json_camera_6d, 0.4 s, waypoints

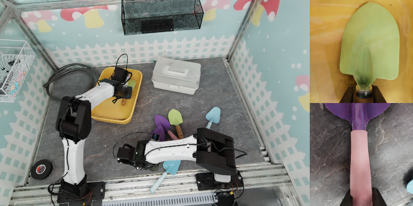R -21 271 796, 9 37 93, 95 25 -19, 24. L -167 -52 995, 9 10 99, 99 12 -10, 23. Camera 845, -2 -52 -85
{"right": {"position": [-0.021, 0.271, 0.796], "rotation": [0.302, -0.895, 0.327, 0.949, 0.250, -0.192], "gripper": 0.024}, "left": {"position": [-0.167, -0.052, 0.995], "rotation": [0.130, -0.988, 0.084, 0.988, 0.122, -0.096], "gripper": 0.023}}

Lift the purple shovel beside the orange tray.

{"right": {"position": [-0.022, 0.242, 0.762], "rotation": [0.322, -0.871, 0.370, 0.946, 0.289, -0.145], "gripper": 0.000}, "left": {"position": [-0.166, -0.059, 0.960], "rotation": [0.114, -0.990, 0.080, 0.988, 0.105, -0.112], "gripper": 0.042}}
